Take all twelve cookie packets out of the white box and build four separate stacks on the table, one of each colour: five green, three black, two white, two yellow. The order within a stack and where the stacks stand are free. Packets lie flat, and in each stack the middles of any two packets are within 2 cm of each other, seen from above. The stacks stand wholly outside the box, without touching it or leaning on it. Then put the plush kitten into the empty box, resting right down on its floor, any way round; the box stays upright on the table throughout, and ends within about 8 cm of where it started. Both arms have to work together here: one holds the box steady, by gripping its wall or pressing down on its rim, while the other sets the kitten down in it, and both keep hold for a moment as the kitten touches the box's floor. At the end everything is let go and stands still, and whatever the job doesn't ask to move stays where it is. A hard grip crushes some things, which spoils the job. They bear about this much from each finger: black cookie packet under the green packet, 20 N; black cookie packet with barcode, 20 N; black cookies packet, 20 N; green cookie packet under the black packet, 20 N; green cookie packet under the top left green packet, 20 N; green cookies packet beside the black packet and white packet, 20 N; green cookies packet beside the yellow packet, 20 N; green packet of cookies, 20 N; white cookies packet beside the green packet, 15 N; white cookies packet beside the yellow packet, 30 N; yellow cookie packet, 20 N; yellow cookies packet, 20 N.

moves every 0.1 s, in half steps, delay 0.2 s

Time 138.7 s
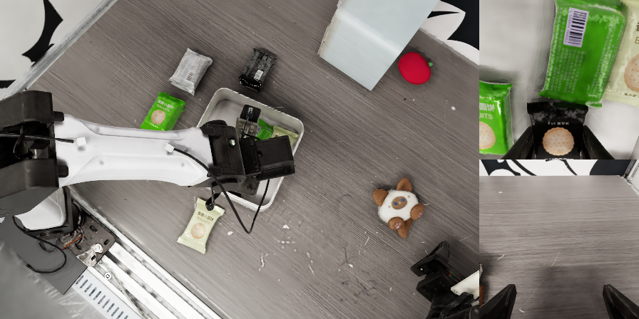C576 R603681244558549565575498434086 L502691287506598519595500470040

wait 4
L498466501
L500430503
L502394506
L506366508
L505366532
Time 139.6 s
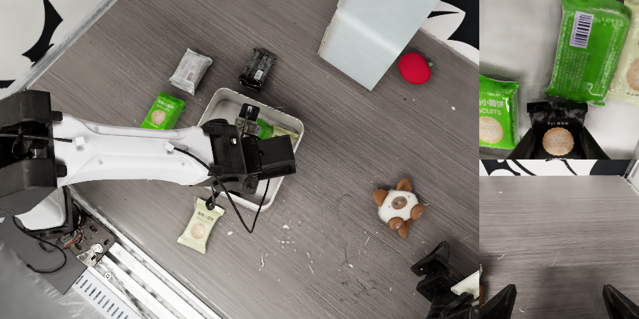C576 R603681244558549565575498434086 L502687287504598519595502470037

L501380553
L499416572498508501500
L500444577498514501500
L502470560498516504500
L509482559495518504500
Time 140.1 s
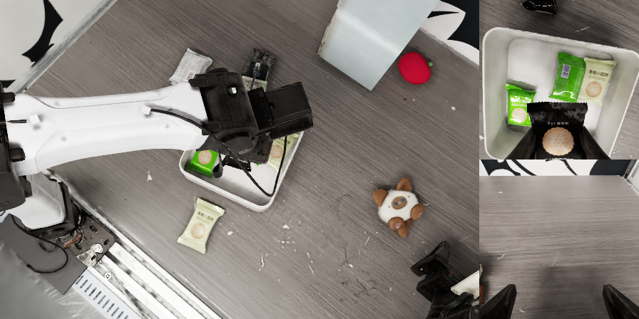C576 R603681244558549565575498434086 L505668300507597521596499473037

L520480563496520501500
L522478559496518495500
L523476564496518495500
L524476565496518495500
L528476560497516493500
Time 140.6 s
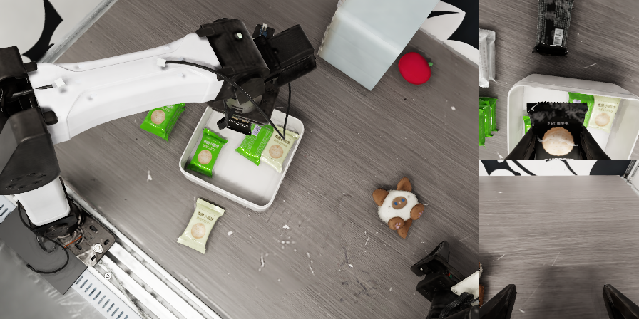C576 R603681244558549565575498434086 L506669314503598520595504469037

L526478564497516493500
L524480565496518495500
L528478560498518494500
L525490560498518494500
L520498553496516495500
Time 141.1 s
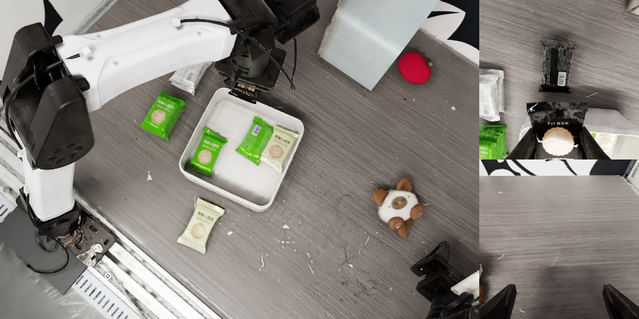C576 R603681244558549565575498434086 L510669330505598520593503465037

L523500551497516493500
L519494533497514493500
L517498515498512491500
L519500505498510491500
L520504502500508490500
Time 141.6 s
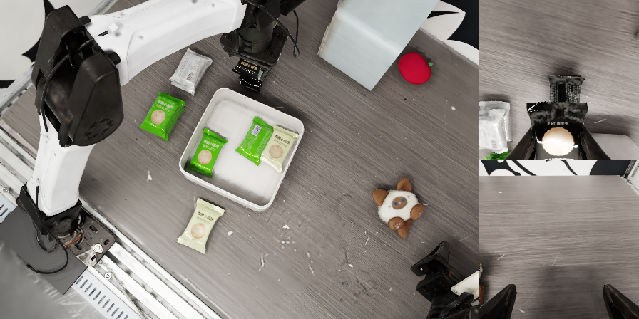C576 R603681244558549565575498434086 L510674340504598518592504460037

L517512502498506491500
L514512502498506491500
L515508503498506491500
L517506505499506493500
L517506505499506493500
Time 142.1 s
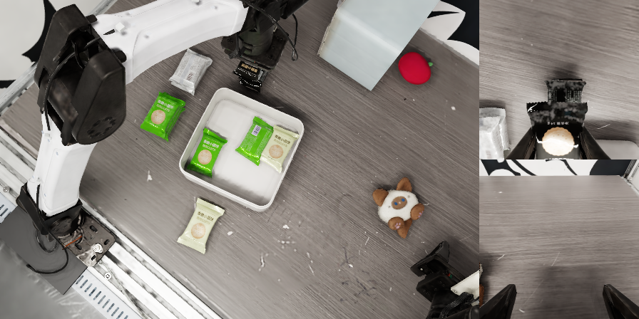C576 R603681244558549565575498434086 L511678340504598518591504459037

L515506503499506493500
L511500501499504493500
L511494501498504491500
L511490501498504491500
L513488500499504493500
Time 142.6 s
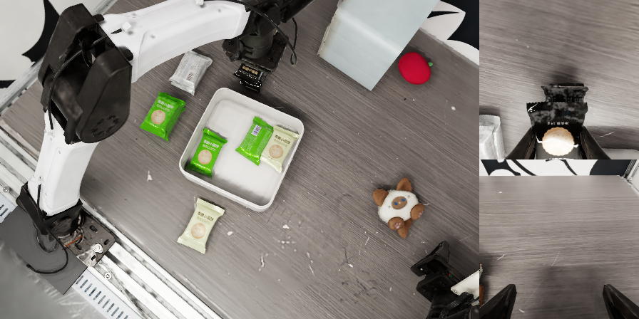C576 R603681244558549565575498434086 L511681340504598518591504459037

L513488500499506493500
L512488498499506493500
L512488498499504493500
L509488498501502494500
L506488501
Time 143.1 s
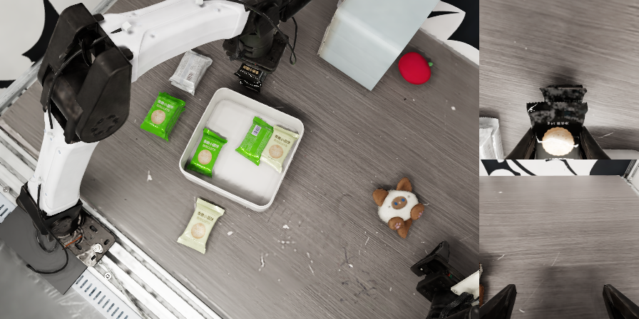C576 R603681244558549565575498434086 L512681341506598518591502458037

L503488500
L503488500
L501488502
L501490502
L501490502
L501490502
L501490502
L501490502
L500492500
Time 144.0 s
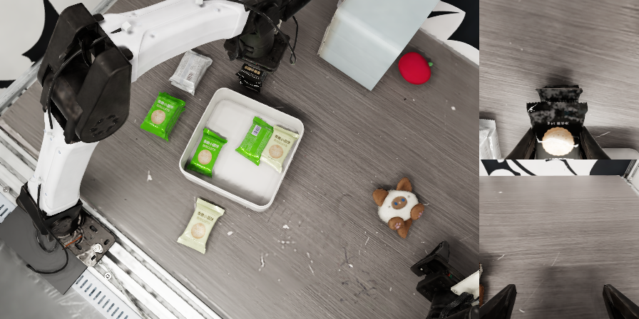C576 R603681244558549565575498434086 L513680341507598517590501457037

L500496500
hold
hold
hold
hold
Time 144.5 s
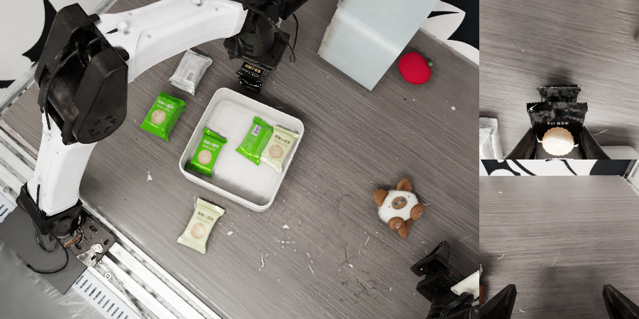C576 R603681244558549565575498434086 L513679341508598518590500457037

L500516500
L500528500
L499528498498500501518
L500520500498500501518
L501512502500500500511
L501512502
L500512500
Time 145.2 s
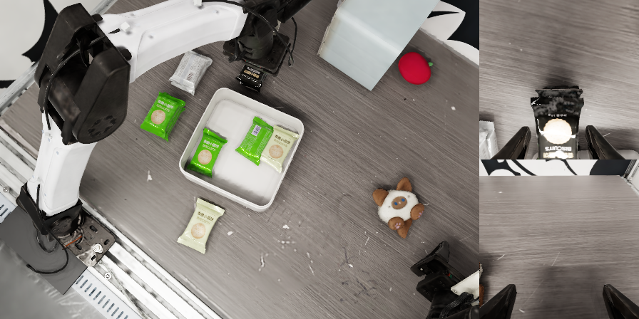C576 R603681244558549565575498434086 L513681341508598518590500457055

L499512498
L497480497
L497444497
L498420476498500501495
L500410452498502501495
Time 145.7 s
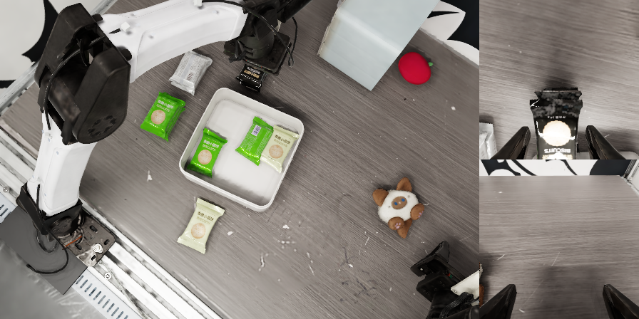C576 R603681244558549565575498434086 L513680341508598518590500457055

L490436423497502503494
L491458402497502503494
L490478413500500503494
L488496418498498504494
L493502424500496503494
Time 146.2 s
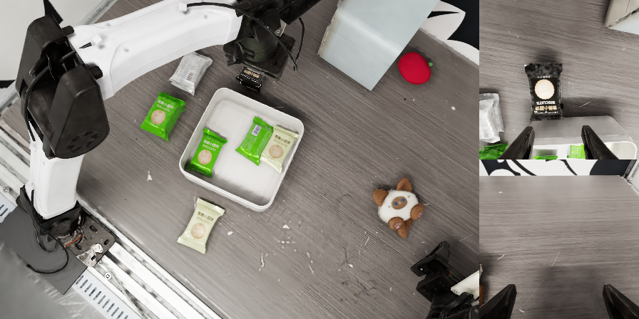C576 R603681244558549565575498434086 L513668328510598517589499454045

L493502434501494502494
L501502430503496497494
L502506429505496496494
L500508439503496497494
L501528450503494497494
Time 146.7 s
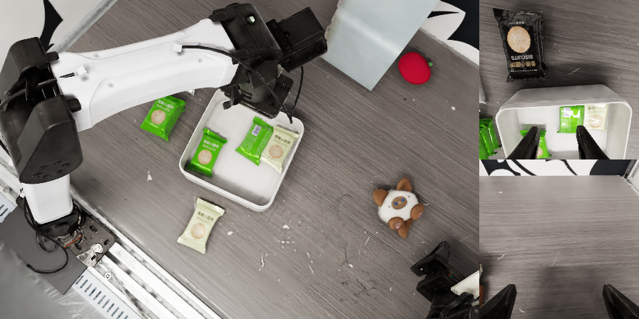C576 R603681244558549565575498434086 L512670312508598516588500452034

L502544465505492496494
L502552473506492498494
L506546485505494496494
L512534498505494493494
L511530507505494493494
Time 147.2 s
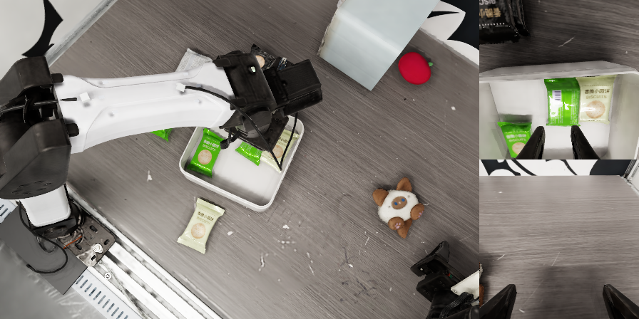C576 R603681244558549565575498434086 L510679302506599515588502452023

L508526507505496496494
L505526506504496499494
L504524505503496500494
L501528504503496503495
L500532503
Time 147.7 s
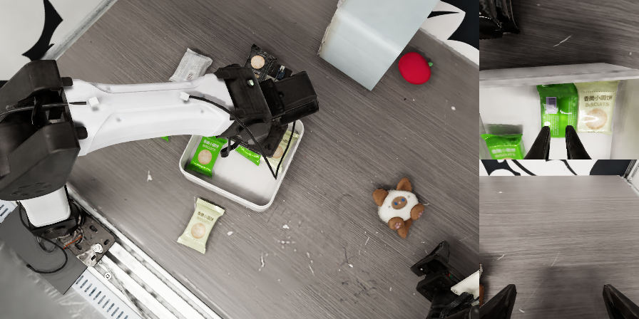C576 R603681244558549565575498434086 L512683302510598517588499453012

L497534503
L496534501499498506500
L494528499499498506500
L496522501499498506500
L496520501499498506500
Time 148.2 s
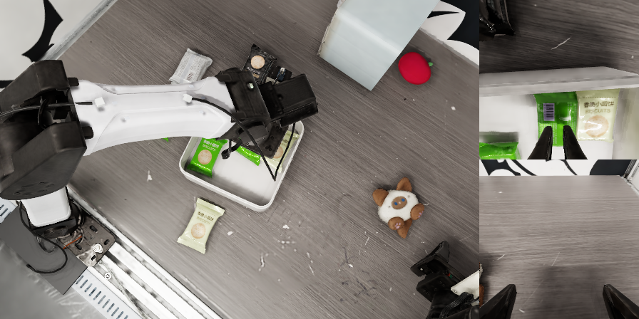C576 R603681244558549565575498434086 L512685303511598517588498453009

L494520499501498507500
L494520499501498507500
L493518501499498506500
L496510501
L497504500
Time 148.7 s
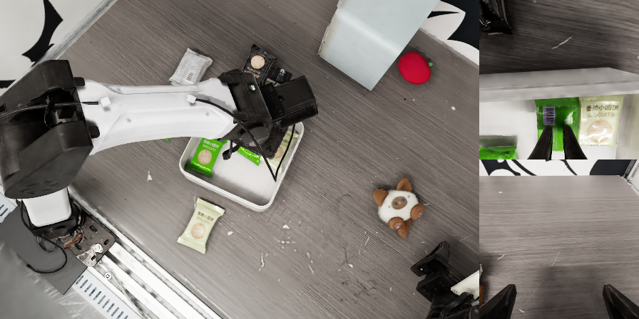C576 R603681244558549565575498434086 L512687303510598517589499454009

L497504500
hold
hold
hold
L488504504
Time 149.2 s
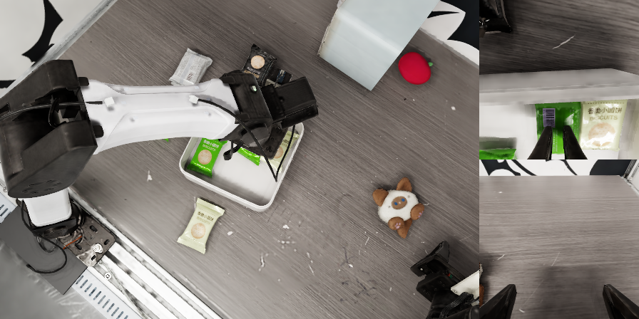C576 R603681244558549565575498434086 L512687303509598517589500454009

L479504509
L472504513
L463500514
L455500518
L451500519499502506500
L460500511498502507500
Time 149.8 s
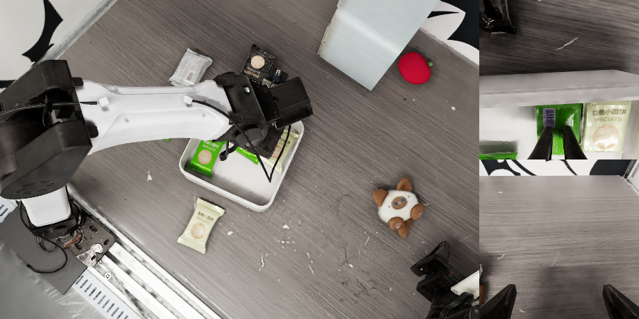C576 R603681244558549565575498434086 L510688304512598519589498455009

L470500504498504507500
L480474498498504507500
L486448496498502507500
L488446494498502507540
L496450495497502503540
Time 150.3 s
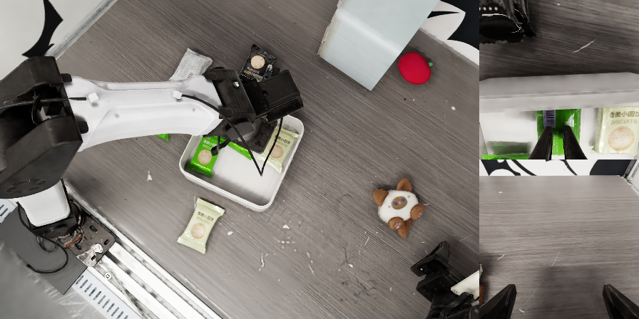C576 R603681244558549565575498434086 L507687306510598518589500455009

L500460497499502498529
L502466499500502497509
L506468501501502494505
L508468504502502493500
L509466505501502492500
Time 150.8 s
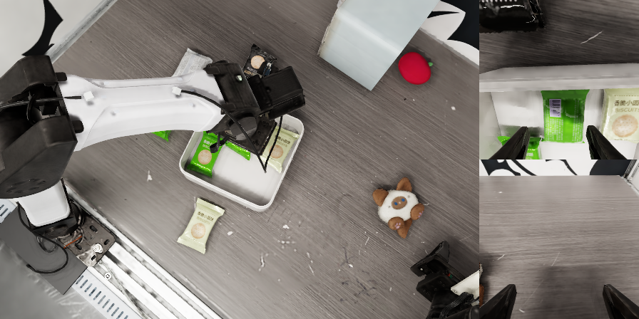C576 R603681244558549565575498434086 L505685305505598517589503455057

L509466505501502492500
L511470504501502492500
L510476500502502493500
L504490499
hold
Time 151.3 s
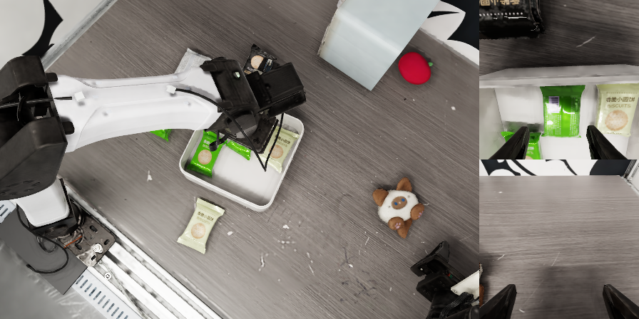C576 R603681244558549565575498434086 L507681305509598518589500455057

hold
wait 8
L500520497
L502538496498502501500
L500554497
L502562499
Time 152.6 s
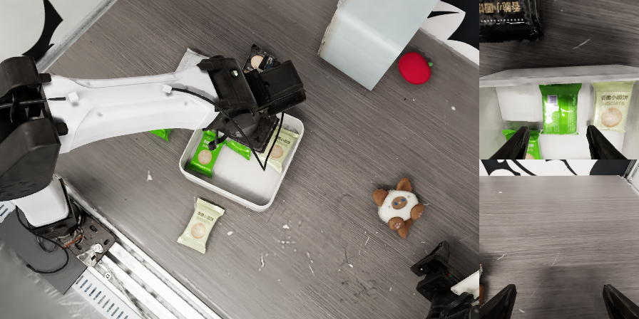C576 R603681244558549565575498434086 L506682305509598518589500454057

L500562500
L500556500
L501538502
L503526500
L501518502
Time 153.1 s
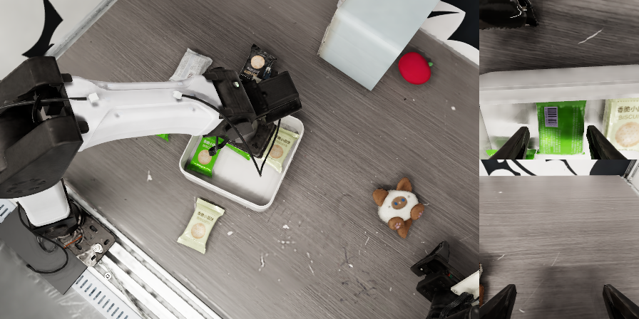C576 R603681244558549565575498434086 L506689305509598517589500454057

L499516498
L496518498500502503495
L496518498500502503495
L494518499498500504494
L494516499498500504494
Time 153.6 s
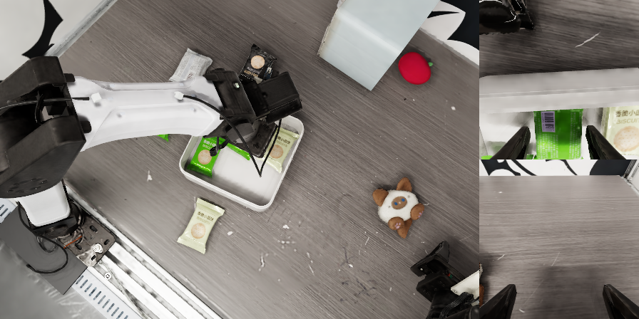C576 R603681244558549565575498434086 L507689305511598518588499453053

L496516498498500504494
L496512498500500503494
L496508498500500503494
L497504500501500502494
L497504500500500500494
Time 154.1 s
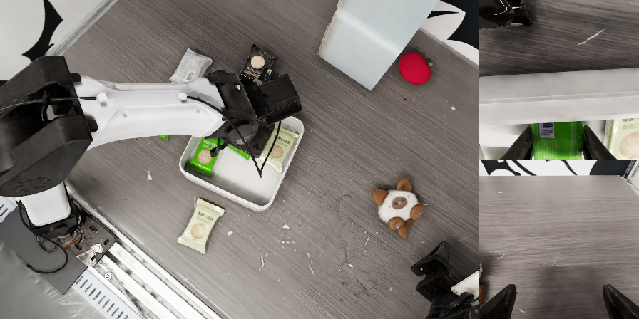C576 R603681244558549565575498434086 L507691305509598517588500453043

L497504500500500500495
L497504500
L497504497
L497504500
L497466497
L496428495
L496392495
L499358496
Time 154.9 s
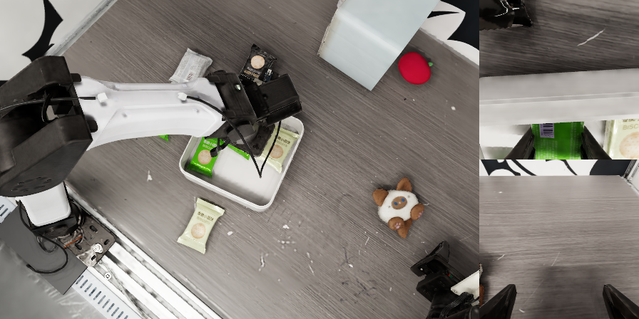C576 R603681244558549565575498434086 L506690305508598517588501453039

L470360504
L434380507502498499500
L405422509
L396452517498496504500
L408476513
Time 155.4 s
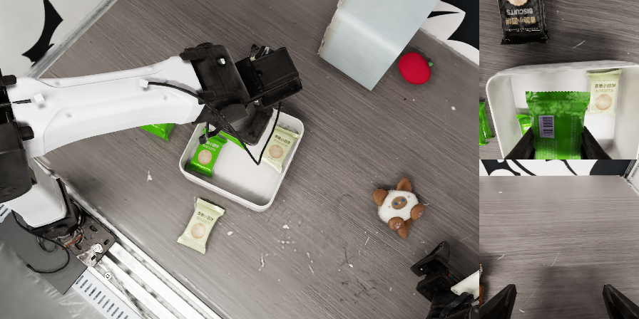C576 R603681244558549565575498434086 L501669306511598519589499454039

L415482512
L420480515500500497500
L427478515
L427482518
L434488517502502496500
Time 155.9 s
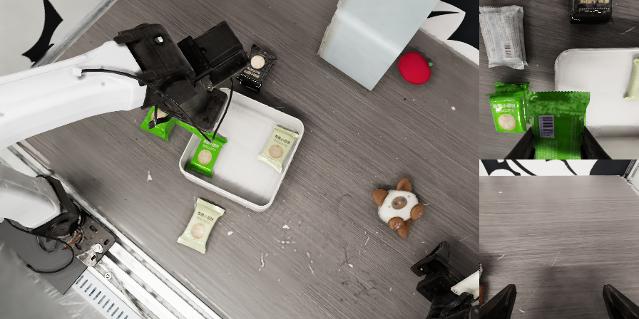C576 R603681244558549565575498434086 L482669310507598517590501457039

L438492516
L460490511503502495500
L476498509505504493500
L487504506505504493500
L489508509505502493500
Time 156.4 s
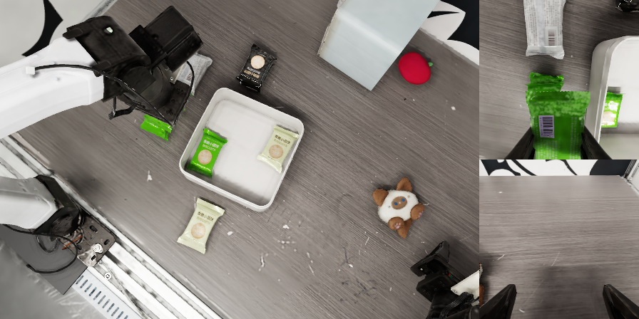C576 R603681244558549565575498434086 L470670312505599516591502458039

L493504511507502492500
L497498512507502492500
L499496511508500491500
L499494511507500492500
L498496510505500491500
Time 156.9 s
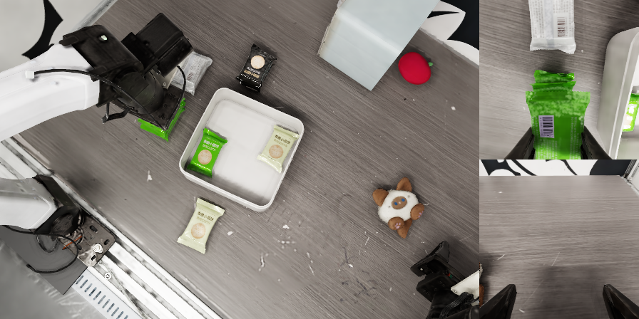C576 R603681244558549565575498434086 L467675312505599515590502457039

L499494511505500491500
L502490509507500492500
L506486508507500492500
L508482509507500492500
L506482508507500492500
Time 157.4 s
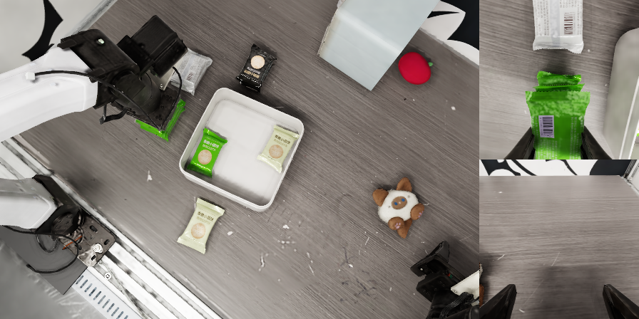C576 R603681244558549565575498434086 L466677313505599515590502457039

L505482506505500493500
L505482506505500493500
L504484505505500493500
L504490505
L503494503
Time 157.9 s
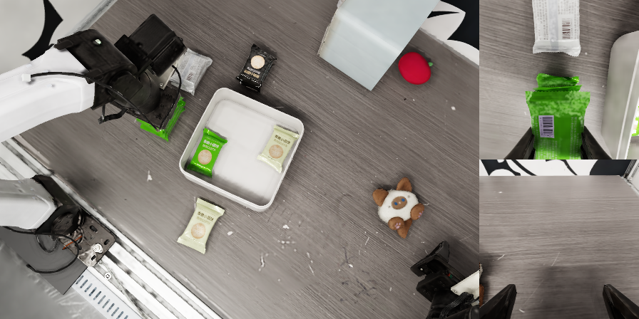C576 R603681244558549565575498434086 L466676313508598517590500457039

hold
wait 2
L501512502
L501526502
L500526500498500501517
L499520498498500501517
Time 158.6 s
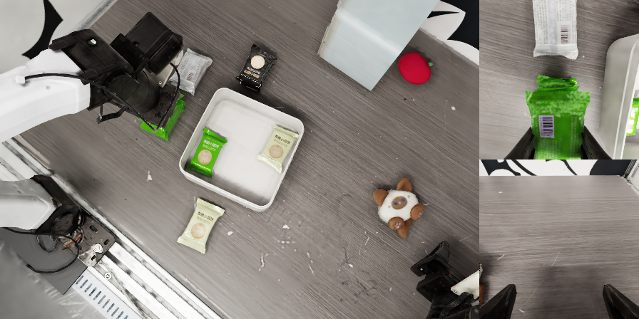C576 R603681244558549565575498434086 L467676314510598518590499457039

L500512500498500501510
L499510498
L497512497
L496512495
L499480496
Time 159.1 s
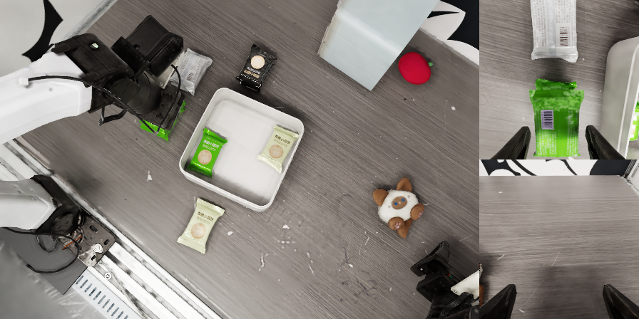C576 R603681244558549565575498434086 L467677314510598519590499457055

L502446496
L531430491498500501495
L556430483500500500495
L552456476500498503494
L553482473497494505494
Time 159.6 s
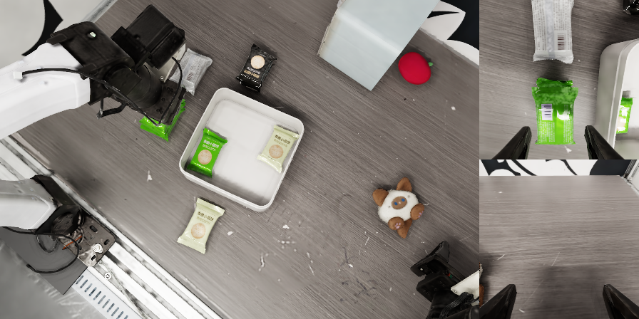C576 R603681244558549565575498434086 L472669314512597519589498455051

L556492473498492507494
L556492481499492506494
L566490483503492503494
L570490485504490502494
L563492486504492502494
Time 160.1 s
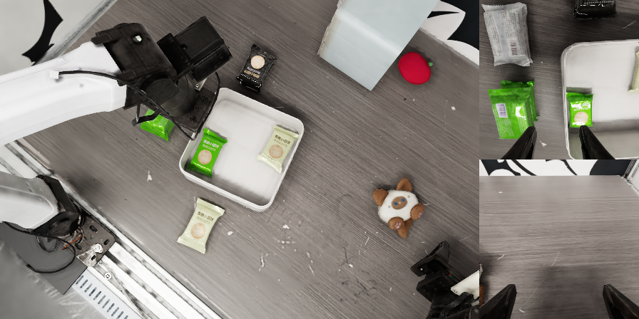C576 R603681244558549565575498434086 L485668308510598516588498453040

L566494483504492502494
L569494483504490502494
L564492487504492502494
L567494485504492502494
L567494482504492502494
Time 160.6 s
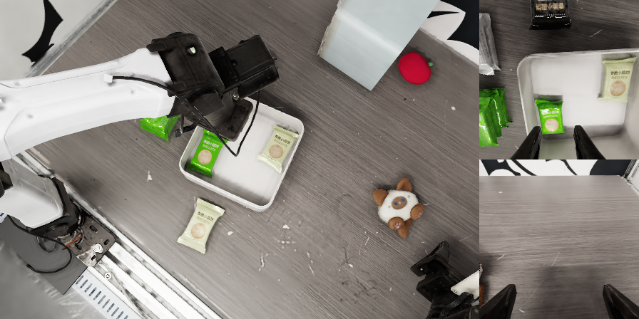C576 R603681244558549565575498434086 L501669304510598516588498453028

L562494484504492502494
L565504481504494502494
L563512483504494505494
L556512483504494505494
L546532487504494505494
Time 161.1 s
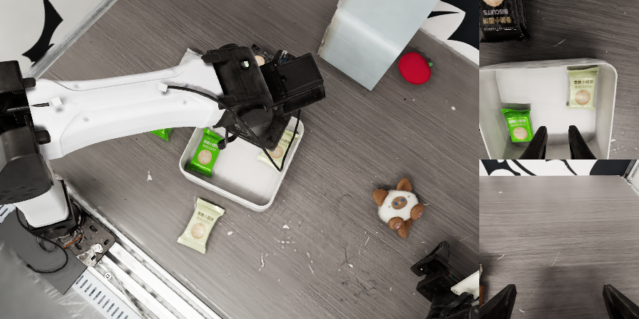C576 R603681244558549565575498434086 L514670301511598516589498453018

L530544489505494503494
L526548494504494502500
L522548498506494501500
L510544500506494501500
L503540500506496501500
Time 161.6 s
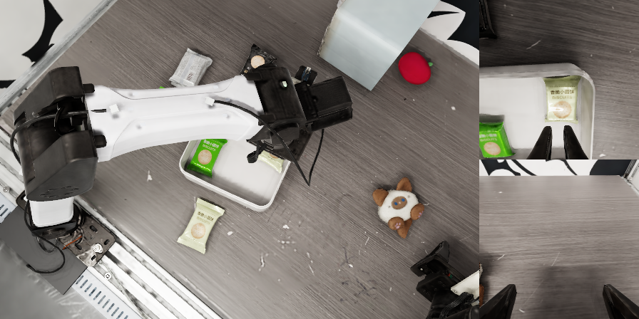C576 R603681244558549565575498434086 L522679298509598515589499454011

L501534502506496501500
L504528502
L503526500
L503526500
L500526500505496503500
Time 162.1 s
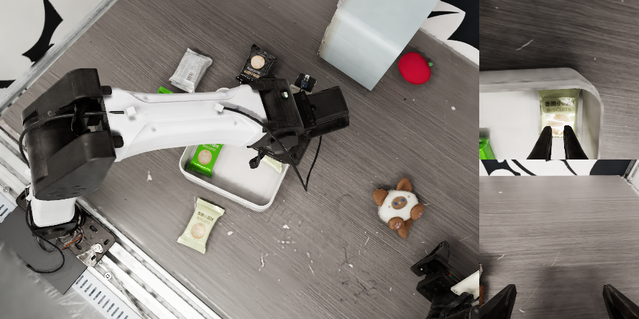C576 R603681244558549565575498434086 L522684298510598516589498455011

L500526500504498505500
L497520500504498505500
L496514498
L496510498
L496508498
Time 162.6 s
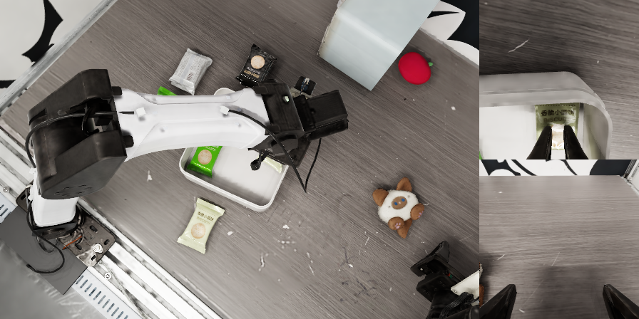C576 R603681244558549565575498434086 L522687298510598516589498455011

L496508498
L496508498
L496508498
L496506498
L496504498
L497502500
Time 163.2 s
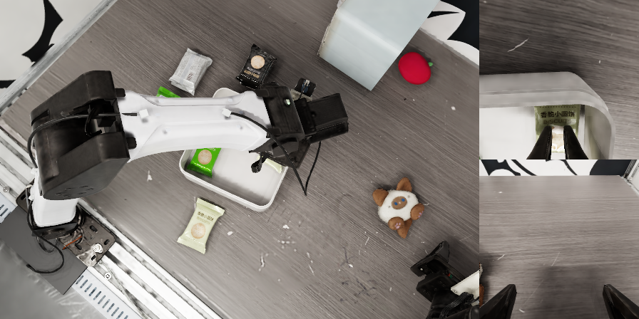C576 R603681244558549565575498434086 L522688298509598518589500455011

hold
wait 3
L488500504
L479502509
L470502514
L464500513
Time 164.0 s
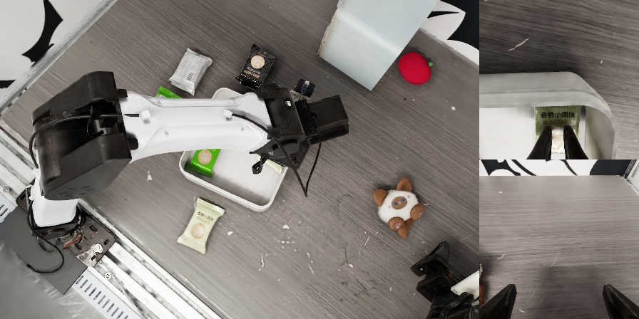C576 R603681244558549565575498434086 L522688298509598518590500455011

L457500517
L454500519
L454500519
L454500519
L464500513
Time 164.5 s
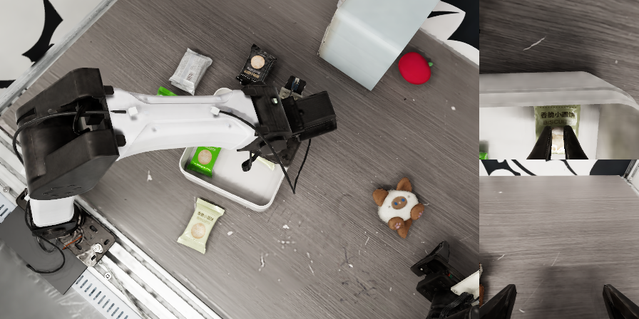C576 R603681244558549565575498434086 L518688300510598519590499456011

L472500507
L487474500
L493448495
L495446494497502503540
L502450496499502498540
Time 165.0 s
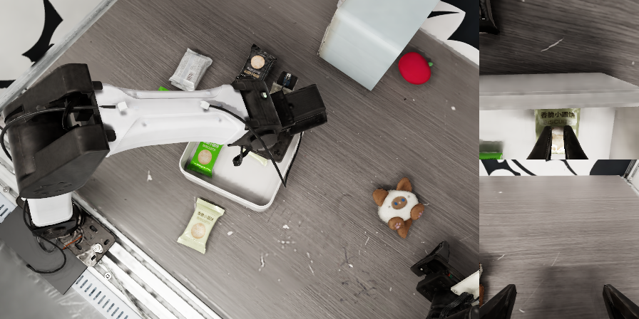C576 R603681244558549565575498434086 L514687302507598518590501456011

L504462499501502494528
L506468501499502493508
L511468504501502492500
L514468504502502490500
L514468504501502489500
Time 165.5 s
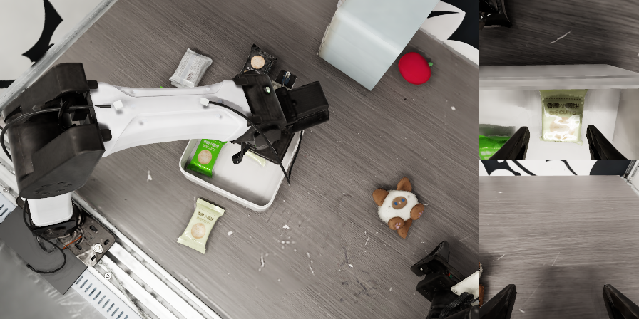C576 R603681244558549565575498434086 L513685301504598517590504456057

L514470504501500489500
L512474503501500492500
L510484500501502494500
L504496499
L497504497
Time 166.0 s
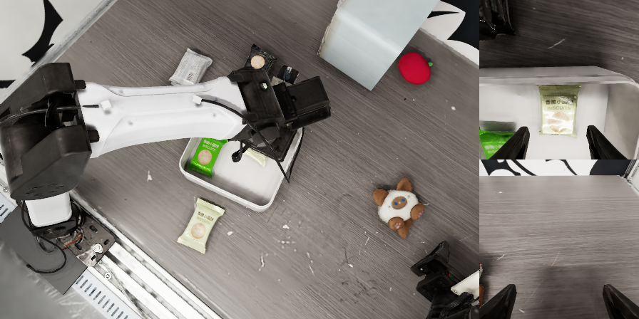C576 R603681244558549565575498434086 L515681302509598518590500456057

L497504497
L496504498
L497504500
L497504500
L497504500
L497504500
L497504500
L497504500
L497504500
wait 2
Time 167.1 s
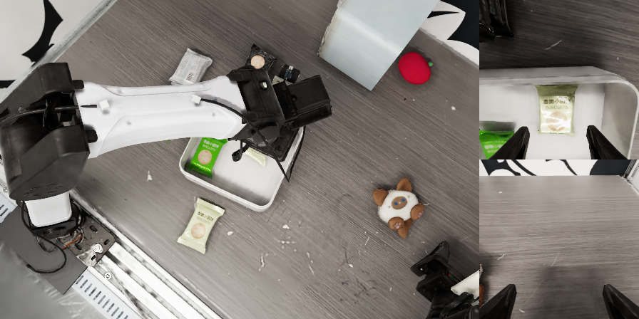C576 R603681244558549565575498434086 L515681301508598518590500456057

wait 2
L501518502500502500500
L500536503499504498500
L500548503
L504552502
L509546505
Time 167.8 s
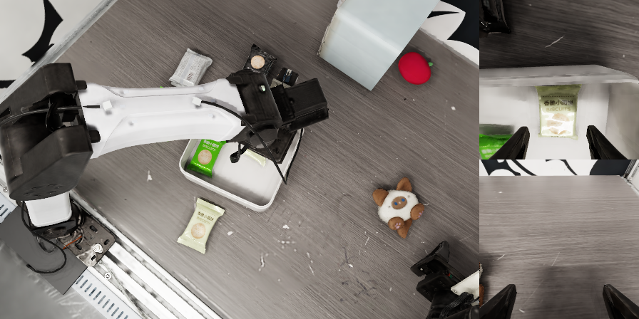C576 R603681244558549565575498434086 L513685301508598517589501454057

L509546505
L507538505
L504530505
L501520504
L500516503
